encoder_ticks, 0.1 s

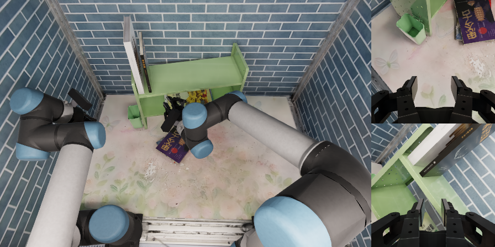R joints -148 -86 109 -13 -268 -228, 460 127 296, 86 48 -18, 44 -51 73, 24. L joints -175 -120 126 -114 -107 45, 338 400 306, 33 -26 -91, -67 -74 -3, 47. Camera -113 29 1000, 55 3 -83, 2 -100 -2
363,1073,3286,1903,-996,-546,24,61,680,3481,748,834,2565,47

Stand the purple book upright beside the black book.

283,1099,3404,1858,-1150,-793,24,61,680,3481,748,834,2565,47
